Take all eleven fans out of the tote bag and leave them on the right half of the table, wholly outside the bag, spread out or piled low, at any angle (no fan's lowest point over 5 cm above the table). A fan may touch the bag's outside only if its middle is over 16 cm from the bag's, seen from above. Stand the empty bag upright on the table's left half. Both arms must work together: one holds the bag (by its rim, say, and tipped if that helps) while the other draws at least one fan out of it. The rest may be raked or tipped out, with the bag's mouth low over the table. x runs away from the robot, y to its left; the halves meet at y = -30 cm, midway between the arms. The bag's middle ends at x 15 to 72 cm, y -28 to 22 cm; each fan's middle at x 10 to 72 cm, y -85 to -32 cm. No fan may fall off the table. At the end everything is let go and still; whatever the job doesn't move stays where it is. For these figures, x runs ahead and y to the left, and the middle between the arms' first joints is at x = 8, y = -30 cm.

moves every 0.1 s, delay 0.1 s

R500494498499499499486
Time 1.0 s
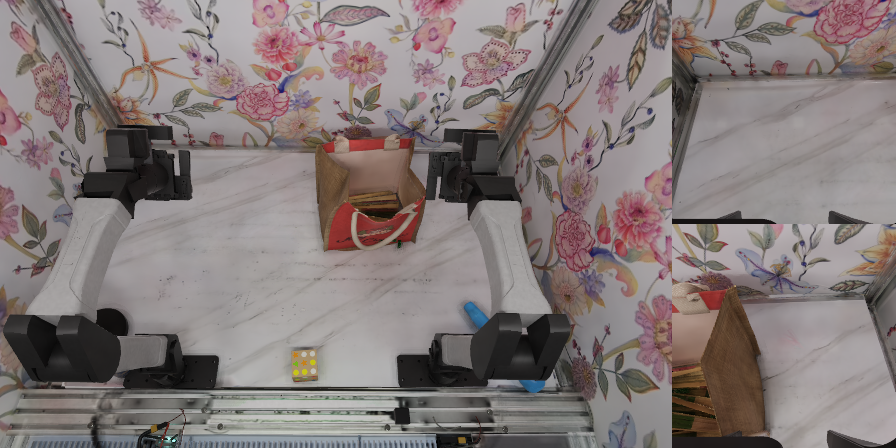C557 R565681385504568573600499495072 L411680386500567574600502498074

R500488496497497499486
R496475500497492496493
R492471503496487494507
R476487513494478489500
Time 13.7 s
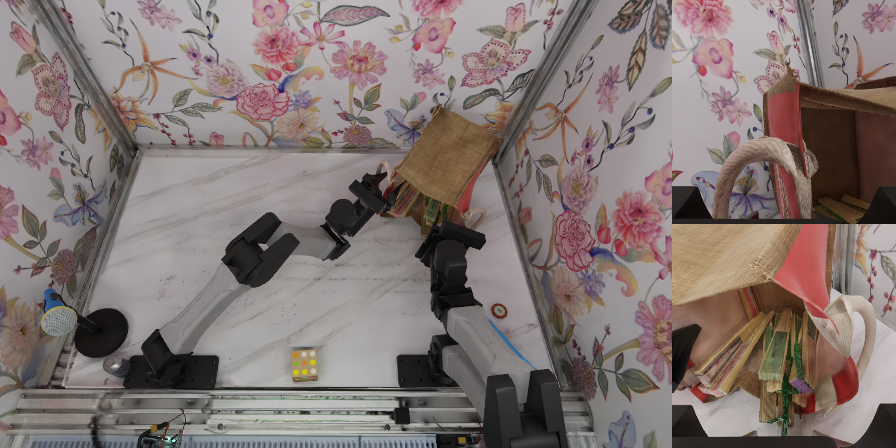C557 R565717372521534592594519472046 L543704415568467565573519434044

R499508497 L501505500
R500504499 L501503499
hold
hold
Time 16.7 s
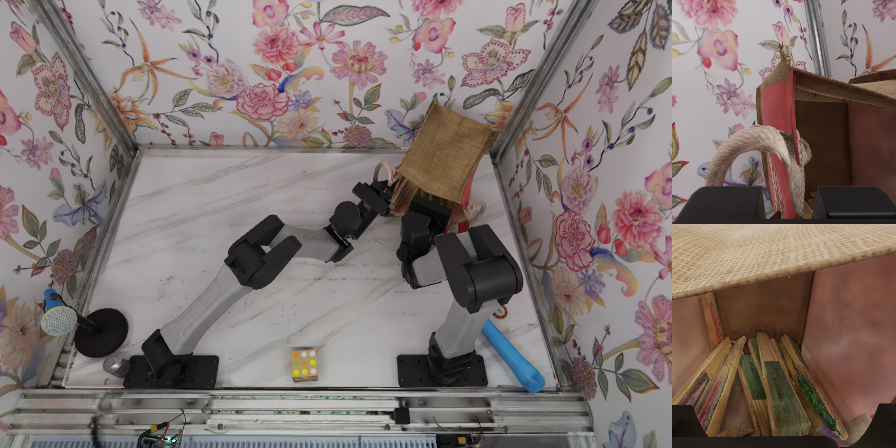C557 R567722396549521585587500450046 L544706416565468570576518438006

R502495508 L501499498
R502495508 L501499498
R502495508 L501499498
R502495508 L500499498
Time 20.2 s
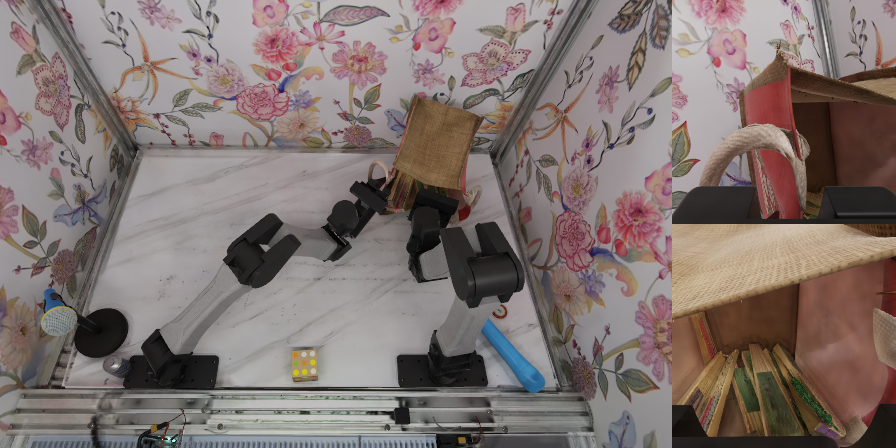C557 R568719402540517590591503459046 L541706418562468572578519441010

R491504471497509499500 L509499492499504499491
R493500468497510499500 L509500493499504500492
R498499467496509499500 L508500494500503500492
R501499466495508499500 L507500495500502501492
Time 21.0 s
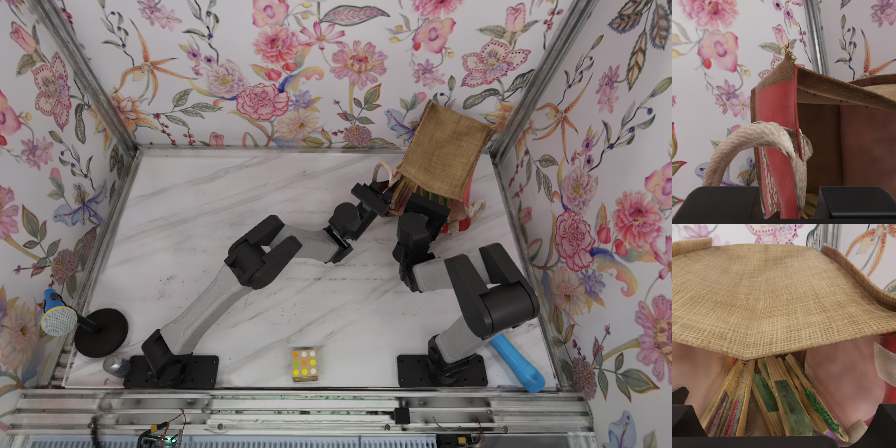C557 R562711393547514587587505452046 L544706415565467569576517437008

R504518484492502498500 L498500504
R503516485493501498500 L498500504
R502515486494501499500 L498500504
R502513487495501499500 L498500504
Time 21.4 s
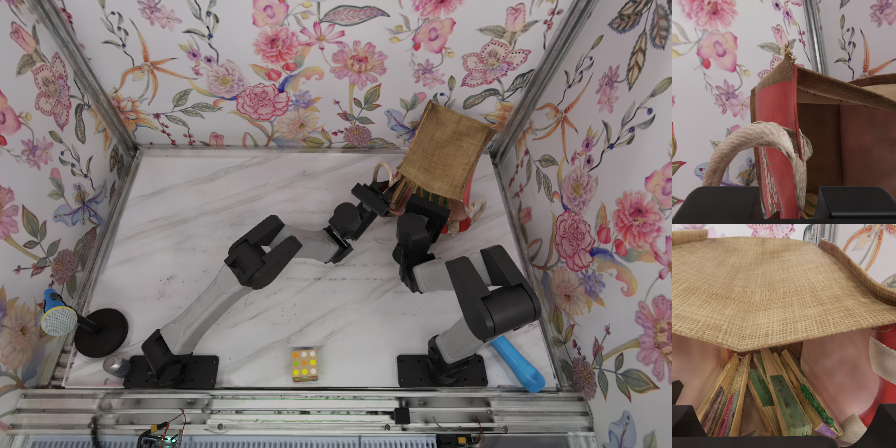C557 R563713392548517586587503451046 L544706415565467569576517437008

R502511489496501499500 L498499504
R502506493 L498500503
R501502497 L498500503
L497500503
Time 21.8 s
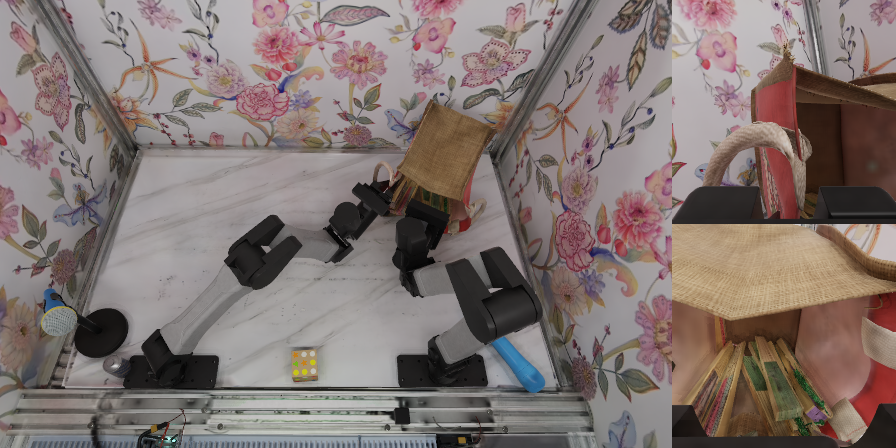C557 R563716389549519585587500450046 L544705415565468569576518437008

L498500502
L498500502
L498500502
L498500502
L498500502
L498500502
L498500501
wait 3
R497505499496494500508
R494510497493489499508
R496515492489483499505
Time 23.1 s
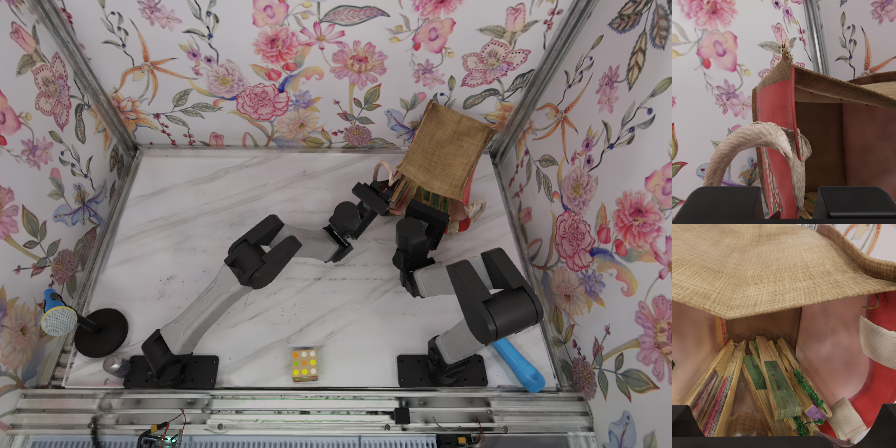C557 R563716389547520586588500452051 L544706416565468569576518437008

R500518488486479498500
R506516488487480498500
R506513490490482498500
R504515495493487498500
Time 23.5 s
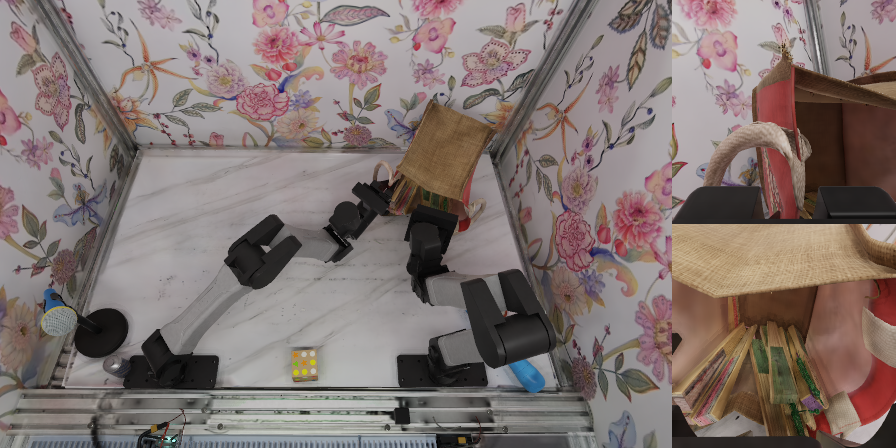C557 R565718386534527590594498465054 L544706416565468569576518437008

R503518498495492498500
R502520498495496498500
R503519499496498499500
R503511500
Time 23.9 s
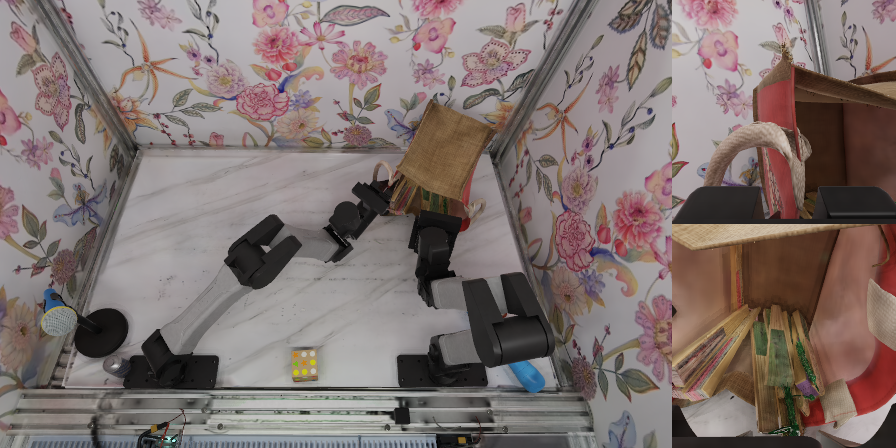C557 R566724384529533590596495471054 L544706416565468569576518438007

R503504502
R501499503
R501498503
R502500503
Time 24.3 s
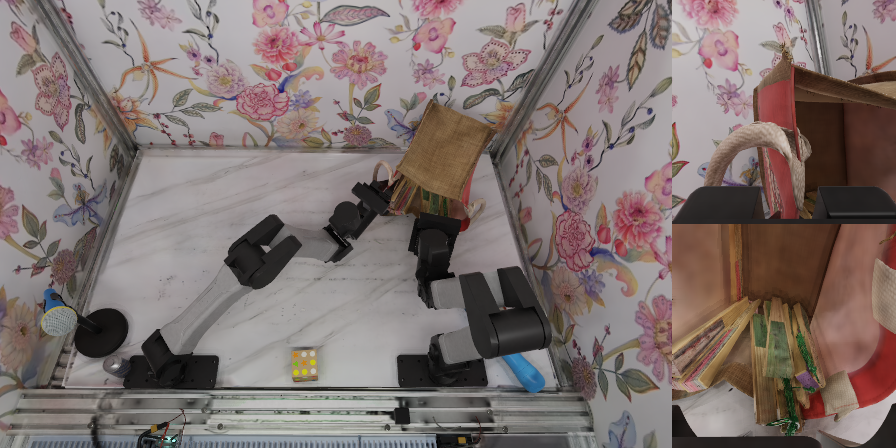C557 R566726383528533590596495472054 L543706416564468570576518438007

R502500502
hold
hold
hold
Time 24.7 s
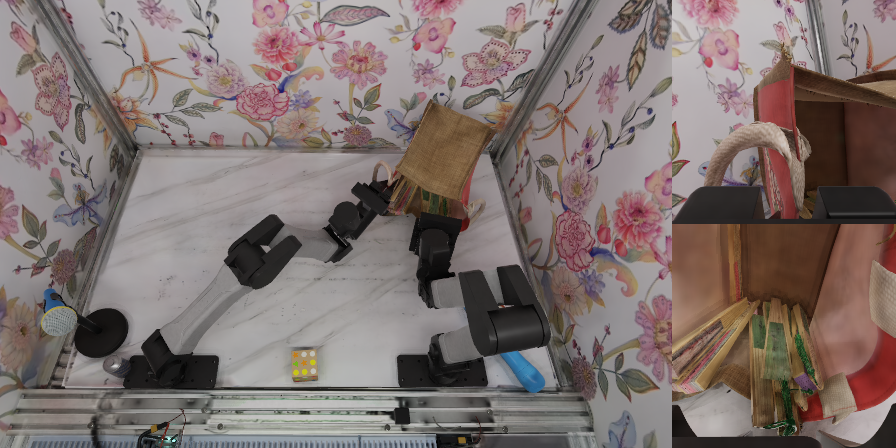C557 R567726384528533590596494472054 L543706416564468570576518438007

hold
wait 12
R499500502
R498500504
R498500508
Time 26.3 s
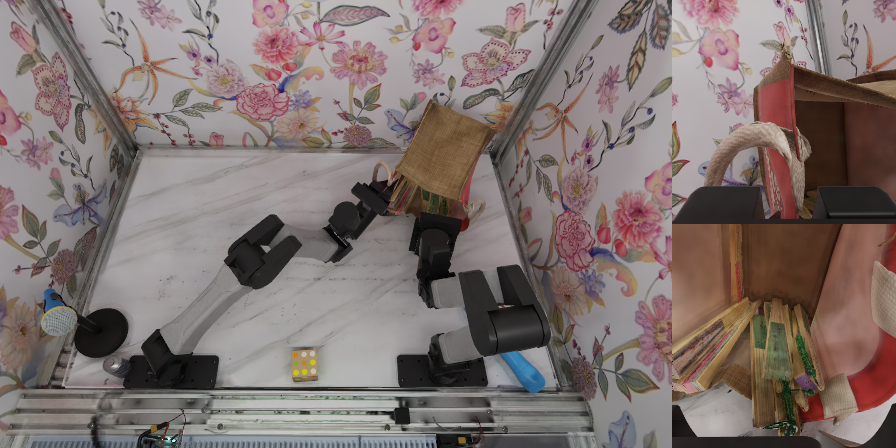C557 R567726384528533590596494472054 L543706416564468570576518438007

R498501511
R498501513
R499500514
R500499512
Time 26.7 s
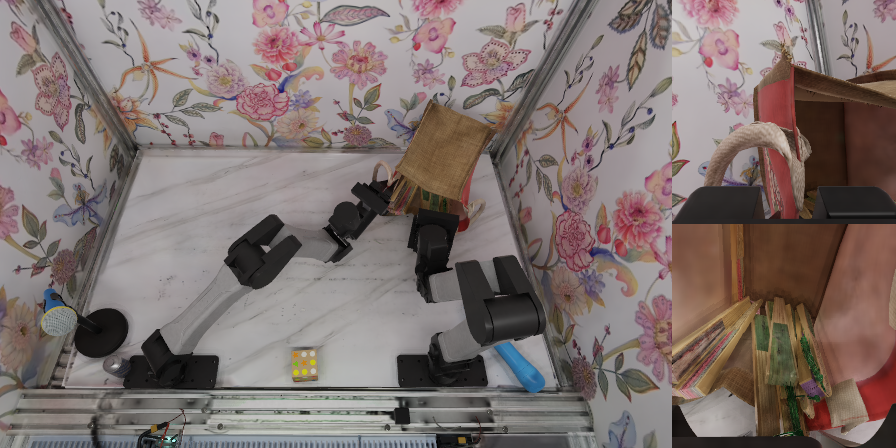C557 R566727387528534590596494473054 L543706416564468570576518438007

R500498510
R500498507
R499499504
R499499503
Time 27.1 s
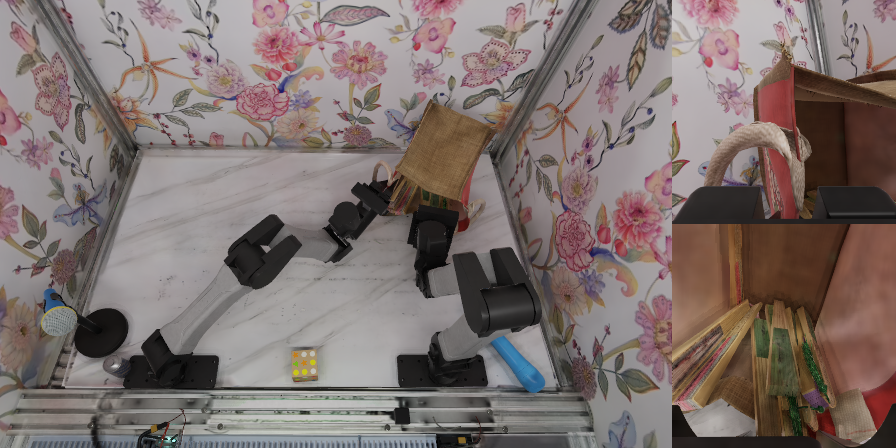C557 R567727389529534590596494472054 L543706416564468570576518438007

R498499502
R498499502
R499499502
R499500502
R499500501
hold
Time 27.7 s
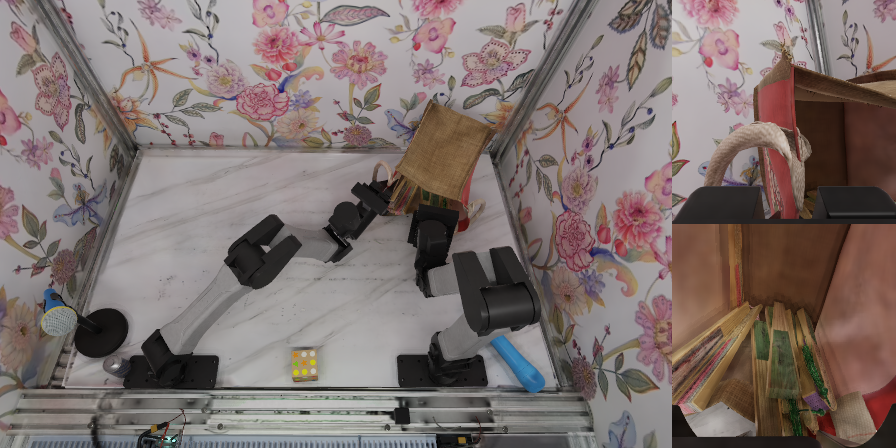C557 R567726390529533590596494472054 L543706416564468570576518438007

hold
hold
R500500500500500500460
R500501499500500500460
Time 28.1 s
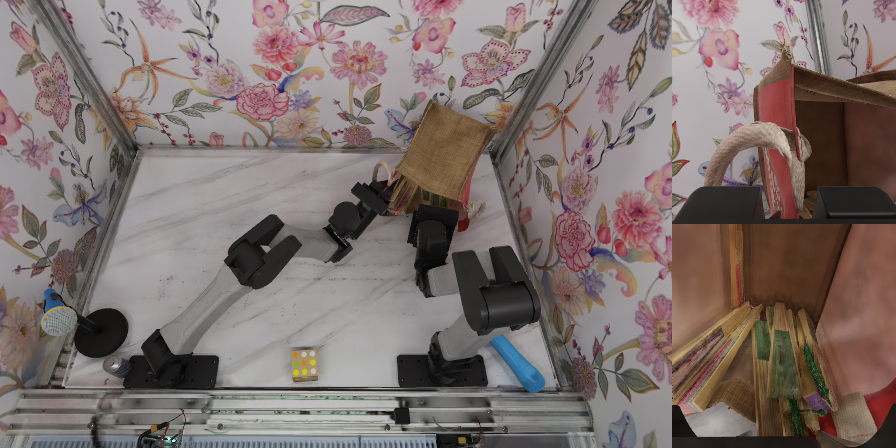C557 R567727390528533590596494472047 L543706416564468570576518438007

R500501499500500500460
R502501499500501499466
R502500499500501499466
R502501499500501499466
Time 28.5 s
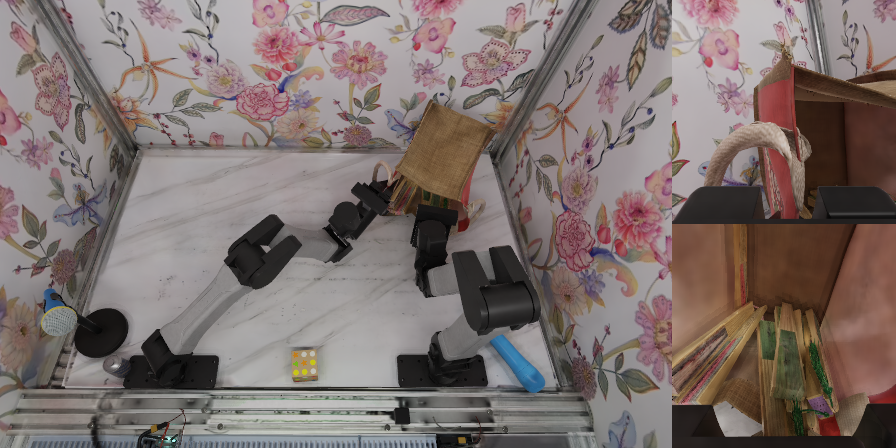C557 R566727390527533590596494473034 L543706416564468570576518438007

R502500499
R502500499
R502500499
R502500499
R502500499
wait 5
R501501494499501500490
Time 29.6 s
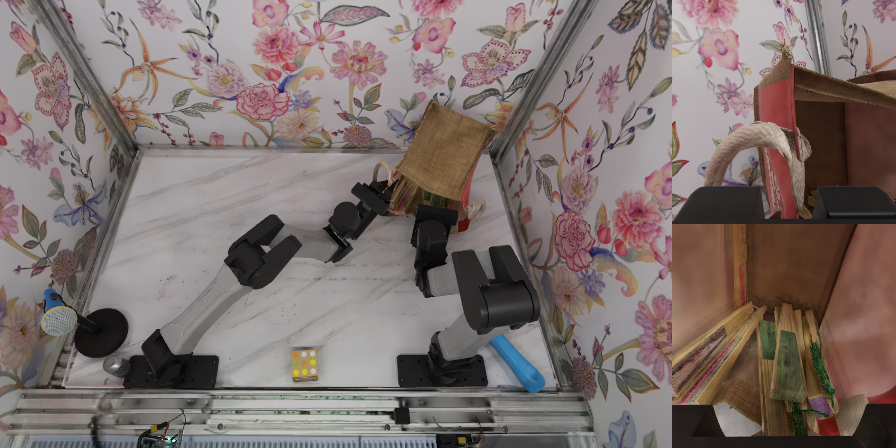C557 R566727390528533590596494473034 L543706416565468569576518438007

R500502489498501500490
R500501476497501500490
R500501464495502500490 L499500502
R499500455494504500490 L498500503
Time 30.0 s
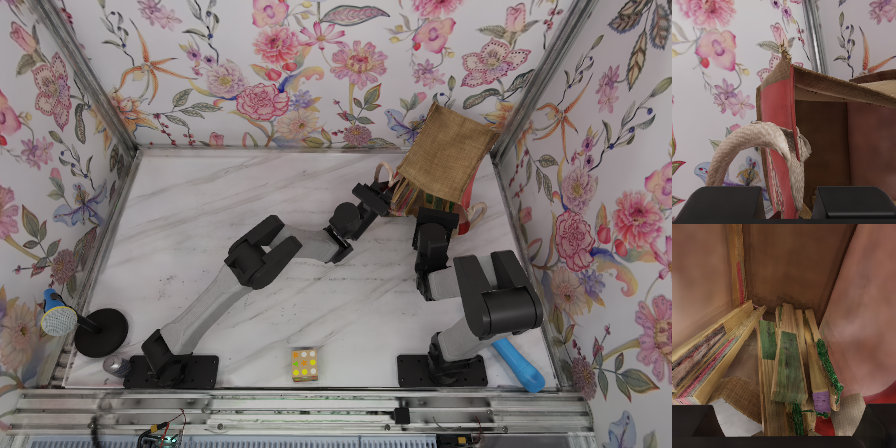C557 R567726386529533590596493472034 L544706415565468569575518437006

R498501452493506500490 L497500504
R496499452492510500490 L497500504
R495498453492513500490 L497500504
R493497454491515500490 L497500503
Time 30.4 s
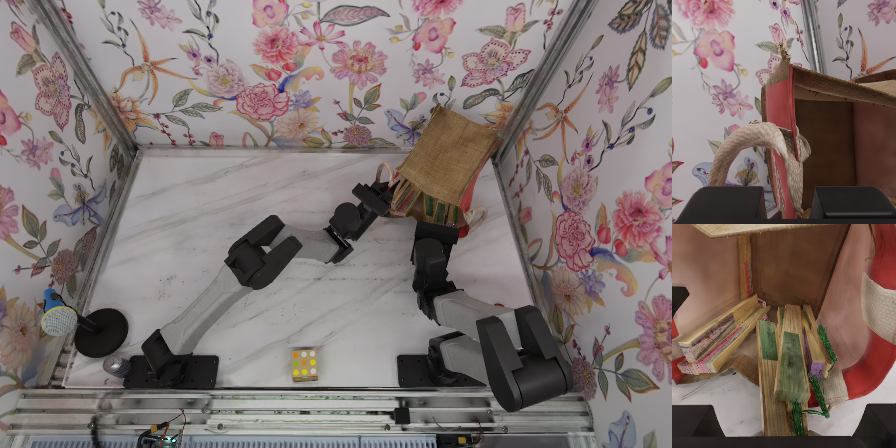C557 R564722374531534589595492470034 L544706415566468568575518436006

R492495455491516500490 L498500503
R491489457492517500490 L499500502
R492487457493517500490 L499500502
R492485459495517501490 L499500502
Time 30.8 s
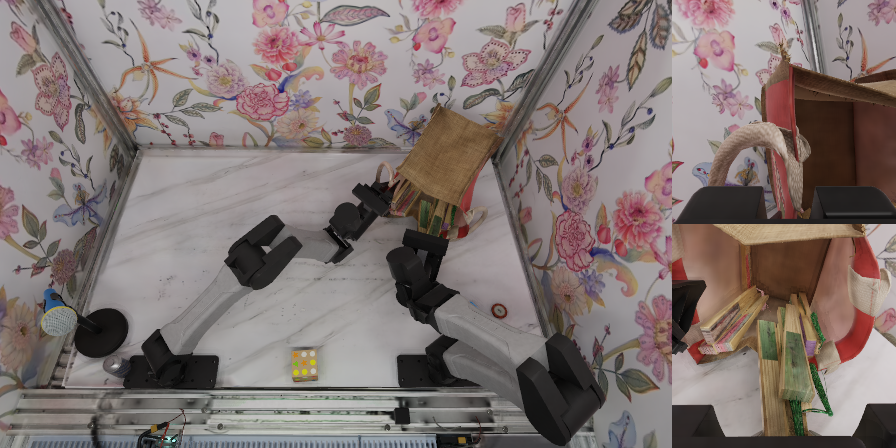C557 R554717361538540583592493462034 L544706415566468568575518436006

R491483460495516501490 L499500502
R491489463496514501490
R491494465497511502490
R495508468498508502490
